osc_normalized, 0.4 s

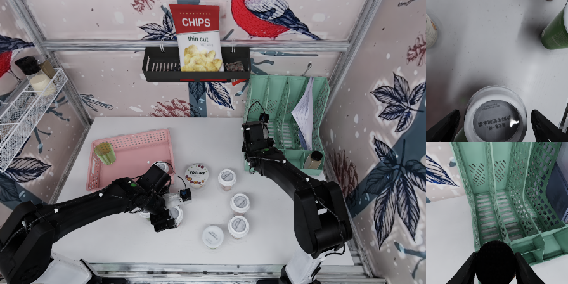R 477 -240 179, 79 -25 -56, -31 -95 0, 42. L 226 80 75, 10 -37 -92, -96 -27 0, 84. Camera -110 -65 877, 64 0 -77, 1 -100 0

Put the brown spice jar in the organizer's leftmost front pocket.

[0.012, 0.003, -0.173, 0.011, -0.022, 0.006, 0.13, 0.000, 0.000, 0.000, 0.001, 0.001, 0.000, -1.00]
